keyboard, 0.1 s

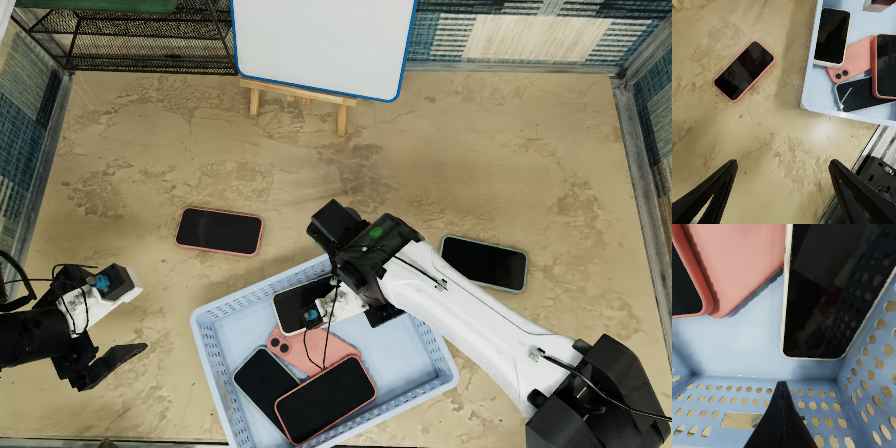R 63 701 118, 10 100 -1, -41 5 91, 0. L -299 615 74, 42 87 26, 55 -1 -83, 93. Camera 756, -1 95 32, 100 1 0

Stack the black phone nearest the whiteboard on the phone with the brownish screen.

R> f1 w2
